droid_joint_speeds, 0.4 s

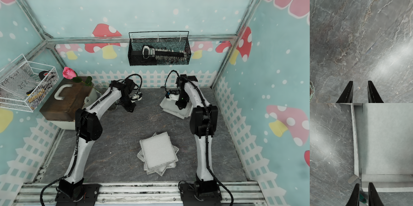R joints 6 138 132 -82 -1 -58, 469 -255 91, 2 1 -100, 89 -46 2, 13. L joints -25 143 137 -76 2 22, 463 86 74, 10 -9 -99, -72 -70 -1, 20. Camera -53 -79 796, 62 0 -78, 0 -100 0

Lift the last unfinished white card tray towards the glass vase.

[0.00, 0.02, 0.03, -0.02, 0.00, 0.00, 0.84, 0.00, 0.00, 0.00, 0.00, 0.00, 0.00, 0.79]
